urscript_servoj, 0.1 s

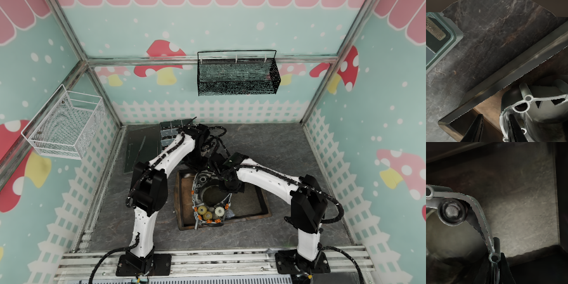R joints 48 112 92 -69 9 56, 267 -43 99, 12 -9 -99, -15 -99 7, 7. L joints -27 123 110 -76 2 6, 367 115 105, -1 -3 -100, -53 -85 3, 25. Camera -86 55 886, 62 -2 -79, -1 -100 1
servoj([0.8409, 1.9571, 1.6123, -1.2021, 0.1579, 0.9837]) # right
rq_move(235) # right
servoj([-0.4743, 2.1385, 1.9123, -1.3304, 0.0380, 0.0989]) # left
rq_move(184) # left

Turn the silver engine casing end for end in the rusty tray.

servoj([0.8408, 1.9559, 1.6101, -1.2003, 0.1579, 0.9822]) # right
rq_move(255) # right
servoj([-0.4764, 2.1905, 1.8813, -1.3352, 0.0837, 0.2259]) # left
rq_move(182) # left
